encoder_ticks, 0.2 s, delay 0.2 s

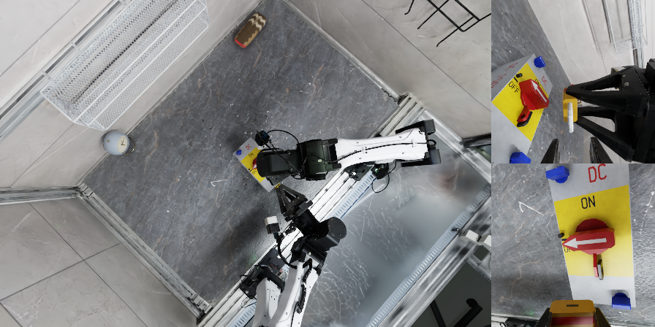R joints 50 104 100 -66 -3 65, 257 19 195, 17 29 -94, -22 -92 -33, 31. L joints -83 75 35 8 -71 -100, 188 38 201, 97 -16 -17, 10 -36 93, 25. Camera 289 91 928, 5 -5 -100, -73 -68 0
2622,3231,3182,1294,2009,2793,31,1098,2897,2444,2143,1235,907,25

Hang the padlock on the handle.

2622,3231,3183,1294,2009,2793,0,1144,2924,2415,2283,1286,988,24
